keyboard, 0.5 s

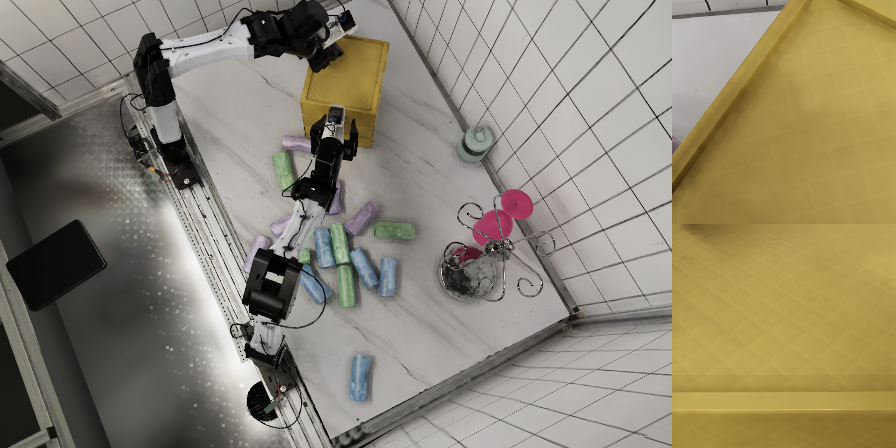R 7 1195 538, 18 34 92, 98 -1 -19, 67. L 4 1155 705, 63 73 26, 38 1 -93, 0. Camera 1391, 0 97 23, 100 0 0

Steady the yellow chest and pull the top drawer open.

R> d1 f1 w7 x1 L> a1 w1
